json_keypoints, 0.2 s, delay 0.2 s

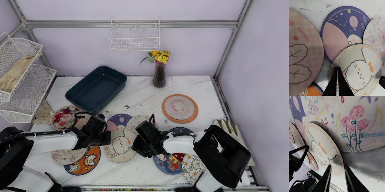R 202 -26 27, 19 52 -83, -30 -78 -56, 29. L 260 119 20, 40 -28 -87, -6 -96 28, 0. Camera -129 -74 824, 64 1 -76, 0 -100 0
{"right": {"points": [179.3, -88.9, 127.1, 209.6, -7.4, 40.9, 194.9, -45.1, 13.8]}, "left": {"points": [211.9, 153.0, 124.3, 259.7, 109.6, 22.7, 261.0, 128.7, 17.1]}}

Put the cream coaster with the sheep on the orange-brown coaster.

{"right": {"points": [179.4, -96.7, 146.9, 217.9, 7.8, 95.9, 207.5, -19.5, 56.0]}, "left": {"points": [210.2, 152.5, 128.5, 255.9, 107.7, 26.5, 257.2, 126.8, 20.7]}}
